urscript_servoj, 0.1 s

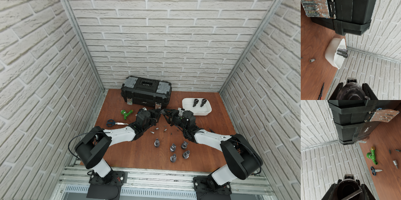R joints 31 92 42 38 -16 99, 375 -29 187, 66 72 -21, -30 0 -95, 37. L joints -39 93 46 33 -3 -101, 377 9 186, 78 -57 -25, 31 0 95, 24. Camera -93 37 870, 64 5 -77, 6 -100 -1
servoj([0.5391, 1.6032, 0.7285, 0.6674, -0.2854, 1.7219]) # right
rq_move(155) # right
servoj([-0.6777, 1.6310, 0.8024, 0.5777, -0.0556, -1.7575]) # left
rq_move(189) # left

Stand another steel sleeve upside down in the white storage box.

servoj([0.5400, 1.6200, 0.7442, 0.6647, -0.2788, 1.7231]) # right
rq_move(255) # right
servoj([-0.6805, 1.6307, 0.8026, 0.5874, -0.0519, -1.7485]) # left
rq_move(80) # left
